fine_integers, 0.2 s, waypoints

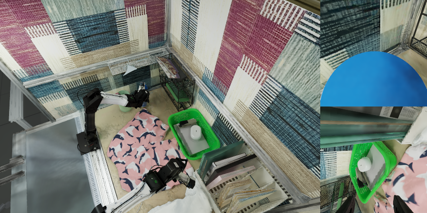R 441 -215 233, 79 18 -59, -53 -29 -80, 53. L 475 429 166, 50 78 -38, 83 -55 -6, 61. Camera 199 -425 1152, 27 54 -80, 90 -44 0
44130,-21488,23320,-19382,13009,-8126,5252,47477,42868,16572,-19769,-10080,-12849,6098

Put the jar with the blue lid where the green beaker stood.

44138,-21471,23310,-19393,13024,-8120,5302,44503,43615,18567,-18471,-11050,-13054,4512
